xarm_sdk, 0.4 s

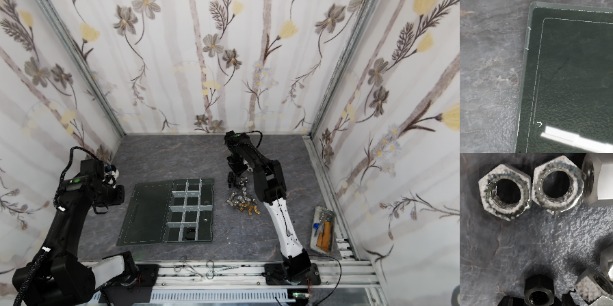R 453 -108 28, 2 1 -100, -88 -48 -2, 32. L 238 365 162, 32 5 -95, 16 -99 0, 20. Camera -130 -74 887, 64 0 -77, -1 -100 0
right.set_servo_cartesian([452.6, -108.2, 28.0, -178.6, 0.0, -61.4])
right.set_gripper_position(288)
left.set_servo_cartesian([238.4, 365.1, 162.0, 180.0, -19.0, 9.2])
left.set_gripper_position(183)

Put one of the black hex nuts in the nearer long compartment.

right.set_servo_cartesian([452.5, -108.3, 15.3, -178.8, -0.1, -61.4])
right.set_gripper_position(293)
left.set_servo_cartesian([238.4, 365.1, 161.8, 180.0, -19.0, 9.2])
left.set_gripper_position(181)
